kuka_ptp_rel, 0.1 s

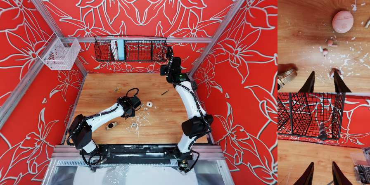R joints 14 111 114 -32 5 1, 549 -187 312, 86 12 -49, 16 -99 2, 35. L joints -46 103 78 -60 -8 -52, 253 69 83, 16 3 -99, 10 -99 -1, 38. Camera -3 -15 850, 51 1 -86, 4 -100 1

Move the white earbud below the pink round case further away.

R: PTP_REL {A1 0.01, A2 -0.28, A3 -0.14, A4 0.61, A5 -0.25, A6 -0.07}
L: GRIP(37.8)
